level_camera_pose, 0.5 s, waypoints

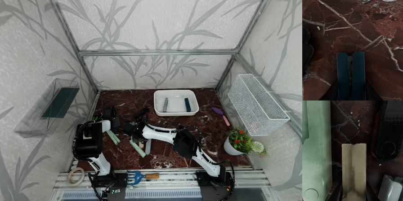R -81 862 379, -5 94 33, 99 0 16, 30. L -298 864 502, -16 83 54, 96 0 29, 37. Camera 882, -1 77 64, 100 1 0
R480716345495594533599500516030 L426716376484583554596500529037

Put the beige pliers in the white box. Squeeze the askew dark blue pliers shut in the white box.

R480716345496594533599499516027 L426716375483583553596501529025
